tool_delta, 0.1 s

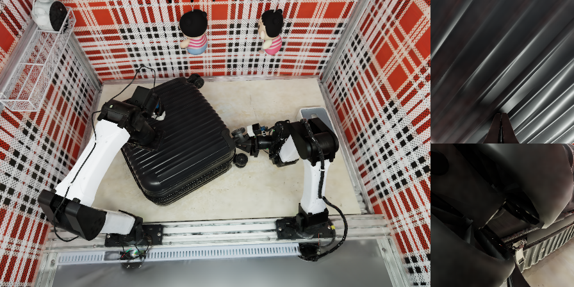R 71 829 485, -100 1 -2, -2 -1 100, 10. L -203 699 402, 8 97 21, 96 -1 -29, 0. Camera 930, 0 86 50, 100 1 0

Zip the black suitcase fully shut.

R498500500500500502506 L474498515501484500500
